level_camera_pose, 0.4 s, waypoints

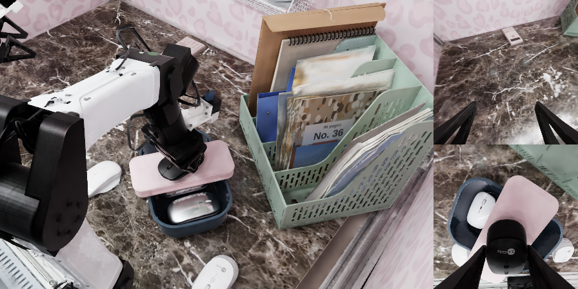R -63 572 463, 14 98 14, 71 0 -70, 59. L -471 538 799, 68 61 40, 50 1 -87, 89. Camera 691, 1 75 66, 100 -1 0
R484643366514598514571500430059 L382634450568561540550501413089

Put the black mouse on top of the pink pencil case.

R484642366515598514571500430047
